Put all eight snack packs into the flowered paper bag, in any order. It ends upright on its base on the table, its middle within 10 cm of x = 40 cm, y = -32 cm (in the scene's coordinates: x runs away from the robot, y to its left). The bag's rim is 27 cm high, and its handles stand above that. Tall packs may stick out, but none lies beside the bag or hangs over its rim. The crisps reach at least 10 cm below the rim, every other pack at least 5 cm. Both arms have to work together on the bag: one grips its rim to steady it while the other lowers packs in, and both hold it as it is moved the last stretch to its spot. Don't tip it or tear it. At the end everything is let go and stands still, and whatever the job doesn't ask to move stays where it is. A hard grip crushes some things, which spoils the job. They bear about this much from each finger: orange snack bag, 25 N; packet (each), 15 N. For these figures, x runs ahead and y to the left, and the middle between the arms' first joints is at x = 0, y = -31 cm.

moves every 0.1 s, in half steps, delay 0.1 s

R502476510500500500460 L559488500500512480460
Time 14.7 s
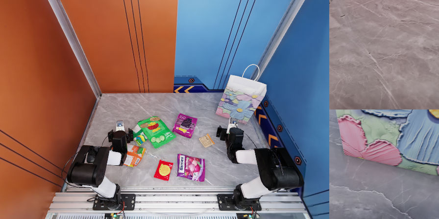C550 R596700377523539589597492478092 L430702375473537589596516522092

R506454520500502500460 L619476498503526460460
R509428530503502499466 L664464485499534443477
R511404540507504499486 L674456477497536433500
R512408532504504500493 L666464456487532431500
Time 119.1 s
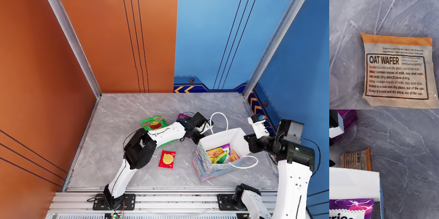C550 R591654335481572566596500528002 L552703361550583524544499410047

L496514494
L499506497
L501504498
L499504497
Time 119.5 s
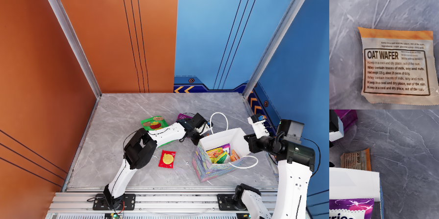C550 R591654335481572566596500528002 L552704361549584523543500410047

L499504497
L498504499
hold
hold
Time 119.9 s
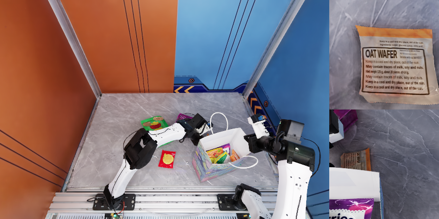C550 R591654335481572566596500528002 L552705360549584523543500410047

L525502507500502500540
L552506512500504500540
L568508515500504500524
L567504512
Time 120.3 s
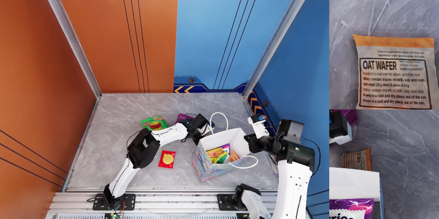C550 R591654335481572566596500528002 L558708362550584522541500409089

L539494506
L523500508
L511508509497498501500
L509506510
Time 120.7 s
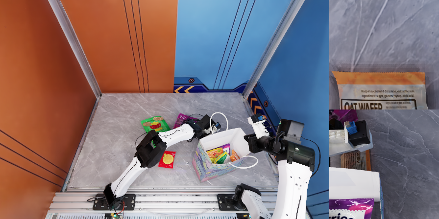C550 R591654335481572566596500528002 L564710362550584521539500408090

L508510508
L504506506
L506502507
L508498508
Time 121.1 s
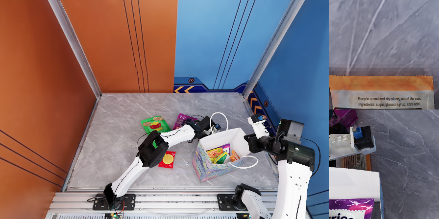C550 R591654335481572566596500528002 L564714363548585520539499408090

L508502508
L506506507
L506508507
L503512503
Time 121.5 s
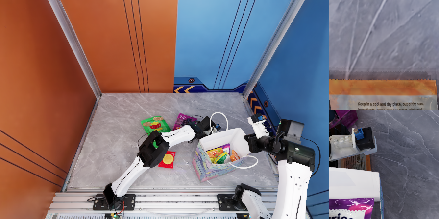C550 R591654335481572566596500528002 L565715363549584521539499408090

L501512503
L499510502
L501504503
hold
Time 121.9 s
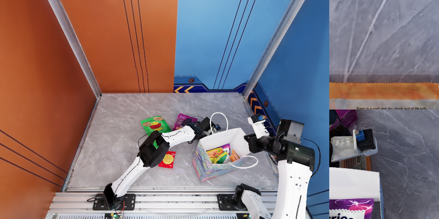C550 R591654335481572566596500528002 L565717363550584521539500408090

hold
L499500502500498500479
L499500502500498500479
L499500502500498500489
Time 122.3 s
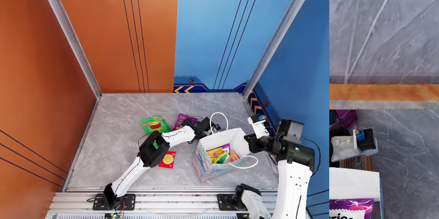C550 R591654335481572566596500528002 L566717363550584521540499408071

hold
hold
hold
hold
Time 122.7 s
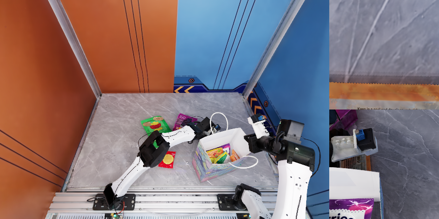C550 R591654335481572566596500528002 L565717363550584521540499408071

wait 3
L487480499500500500495
L478462495500500500495
L460440491500500500495
L445416486499500502508
L428386494502500501500
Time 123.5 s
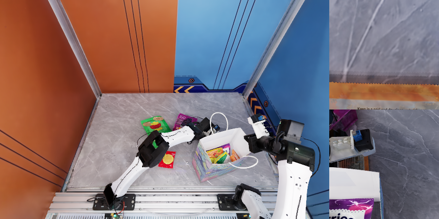C550 R591654335481572566596500528002 L562716361548586520540499408071

L420358513508498497500
L410336530516496494500
L405328537518496495500
L400328534521498498500
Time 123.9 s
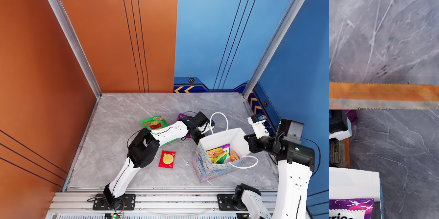C550 R591654335481572566596500528002 L551699364548584524543501410071

L396330528523498503500
L396330508524500506500
L398320494525502507500
L406308471526506505500
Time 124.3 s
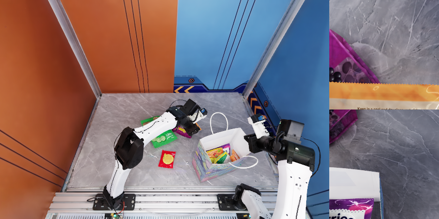C550 R591654335481572566596500528002 L537680368545583532545510411071

L409302453527508503500
L421306432526510501500
L431318415525512498500
L456330397521514492500
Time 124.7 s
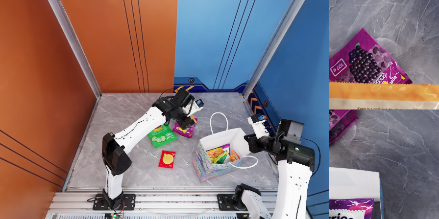C550 R591654335481572566596500528002 L527653362546579541543520412071

L478340383519518487500
L512356374514520478500
L532370374508520471500
L556402378499516469500
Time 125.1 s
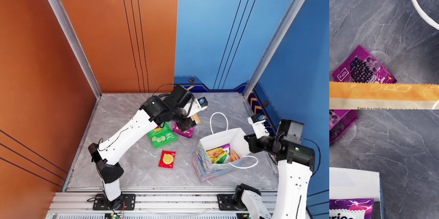C550 R591654335481572566596500528002 L531634344557572540534524409071

L573424386490512469500
L580462398481506474500
L586496414475502482500
L581536435472496494500
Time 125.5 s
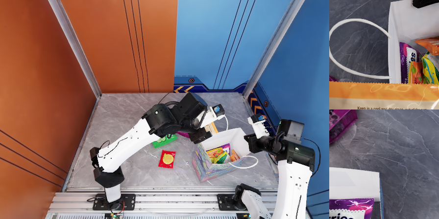C550 R591654335481572566596500528002 L544629326568567530528513405071

L576548453471492500500
L560548472477492503500
L549544484483492503500
L535544496489494506500
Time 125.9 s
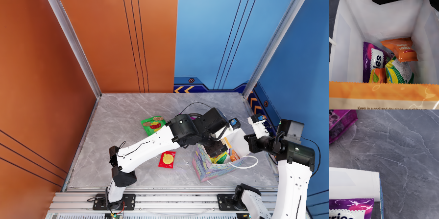C550 R591654335481572566596500528002 L557643320563575521530502405071

L534542502493496506500
L529538504496498505500
L524536504496498505500
L518528504498498505500
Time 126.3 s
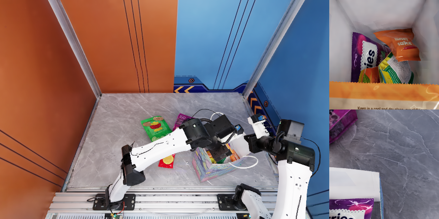C550 R591654335481572566596500528002 L561654320556581519532500405071

L516526503498500505500
L511510500
L502492496
L498484495
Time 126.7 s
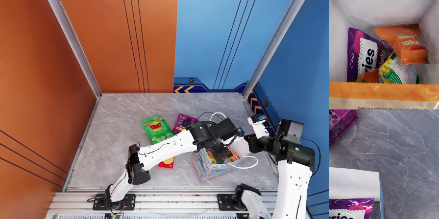C550 R591654334481572566596500528002 L563660321553583518533500405071

L498482495
L498482495
L499484493
L498484495
L498488495
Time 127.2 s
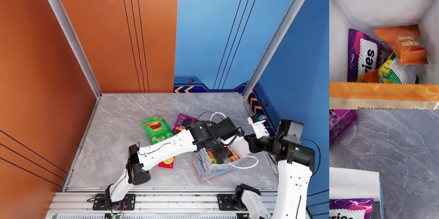C550 R591654334481572566596500528002 L563659321553583518532500405071

L497490497
L499494497
hold
hold
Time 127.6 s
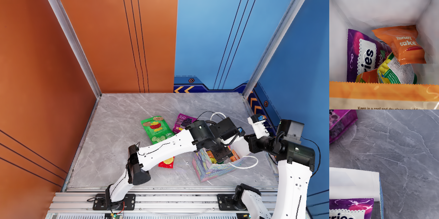C550 R591654334481572566596500528002 L563658321553583518532500405071

hold
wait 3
L500498500501500498514
L500498500501500498511
L500498500501500498506
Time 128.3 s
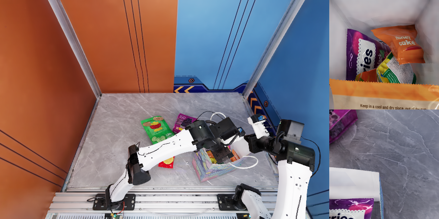C550 R591654334481572566596500528002 L563658321554582518532500405082

hold
hold
hold
L497500497
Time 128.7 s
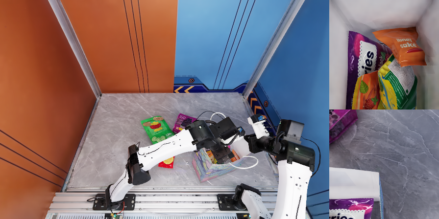C550 R591654334481572566596500528002 L564658321554582518532500405082

L495500496
L487468494502500495500
L478436490503500488500
L459410488505498483500
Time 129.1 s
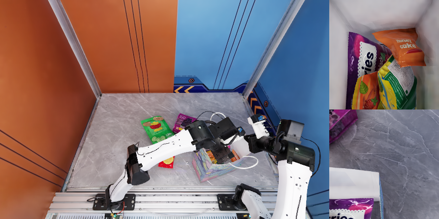C550 R591654334481572566596500528002 L563656320556581518532500405082

L443392490504496480500
L417406496501488487500
L401430502494482493500
L379488512484472511500
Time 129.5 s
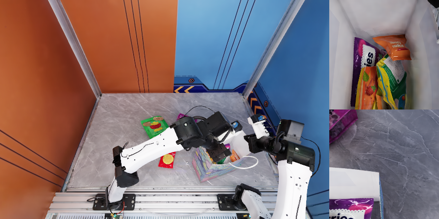C550 R591654334481572566596500528002 L553640316563575520533498405082

L365526523476464520500
L368568536470454528500
L374594538467448531500
L393618538464442532500
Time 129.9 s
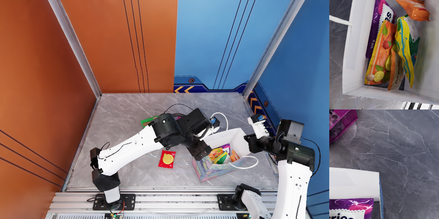C550 R591654334481572566596500528002 L532646319550584521550492414082

L406632539464438532500
L422640542467436529500
L432644544472434529500
L439638545478434525500
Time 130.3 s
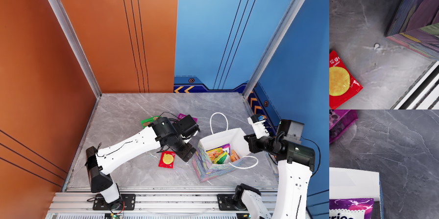C550 R591654334481572566596500528002 L518669322527595514574489434082

L441634544481434522500
L443630540486438522500
L444626537488442523500
L449614530489450524500
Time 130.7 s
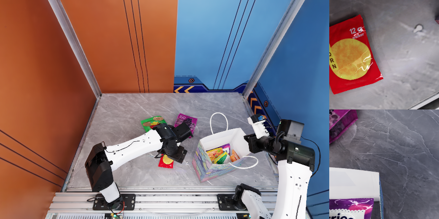C550 R591654334481572566596500528002 L508689325513599510590492458082

L449606526492454523500
L462572522495466517500
L472542518498478514500
L483520519500486511500
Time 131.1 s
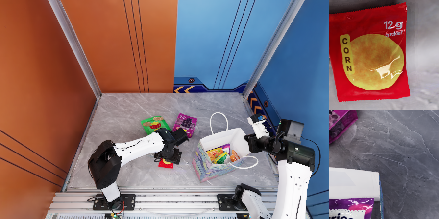C550 R591654334481572566596500528002 L504700327507600507596496473082

L483518514500490511500
L479518513499492513500
L477518512498492514500
L479516508499494513500
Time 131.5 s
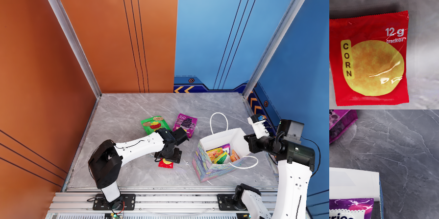C550 R591654334481572566596500528002 L504701328506600508597497475082

L485510504498496510500
L491500500
L496498500
hold
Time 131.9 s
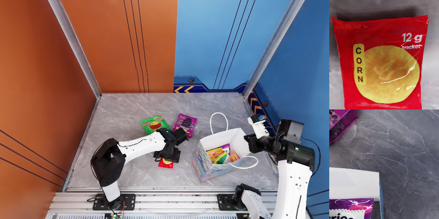C550 R591654334481572566596500528002 L502702329501600508597500477082

L504496502
L505496502
L504496502
hold
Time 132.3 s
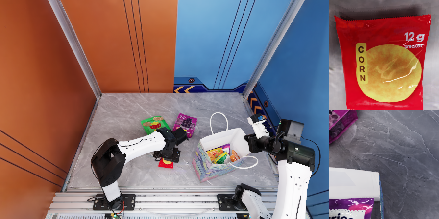C550 R591654334481572566596500528002 L502702329501600508597500477082

hold
hold
L500520509501500498511
L501538518501500498511
L500540515500500500506
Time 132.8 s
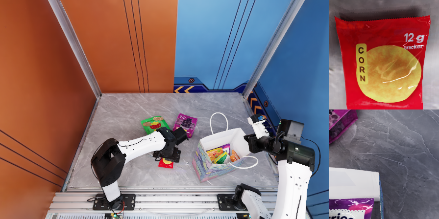C550 R591654334481572566596500528002 L502703330502600508598500478092

L498550510
L499548506
L498542505
L498540504
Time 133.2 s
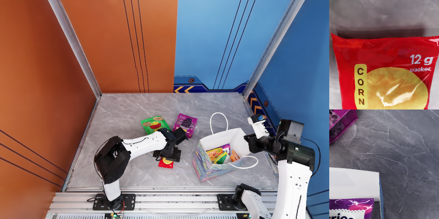C550 R591654334481572566596500528002 L502708332501600508598501479092

L497536501
L498536499
L496532498
L495530498
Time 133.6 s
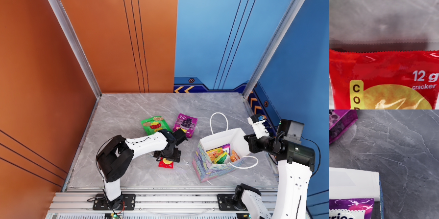C550 R591654334481572566596500528002 L503712333502600508598500479092

L493530495
L493532495
L492532494
L493528495
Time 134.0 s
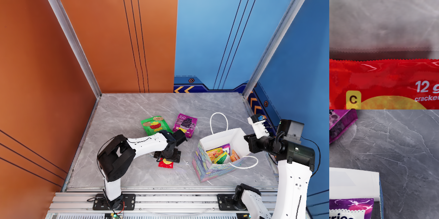C550 R591654334481572566596500528002 L503714333502600508598500479092

L493520495
L494516493
L492516492
L492516492
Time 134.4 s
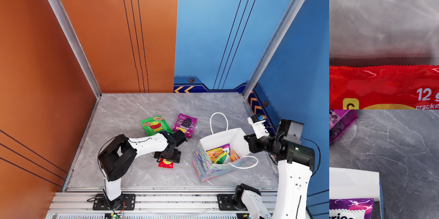C550 R591654334481572566596500528002 L503715333502600509598500479092

L491516491
L492512492
L495508496
hold
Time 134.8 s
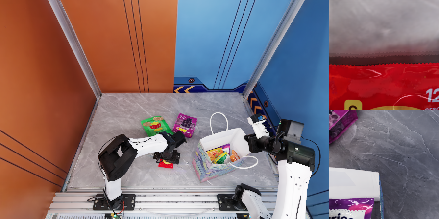C550 R591654334481572566596500528002 L502717333501600508597501478092

hold
hold
hold
L501500498498500499481
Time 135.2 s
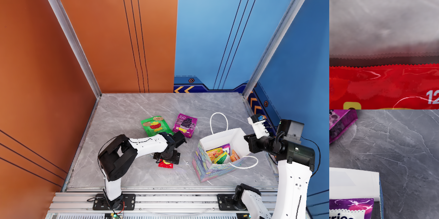C550 R591654334481572566596500528002 L502717333501600508597501477092

L501500498498500499481
L501500498500500500490
hold
hold
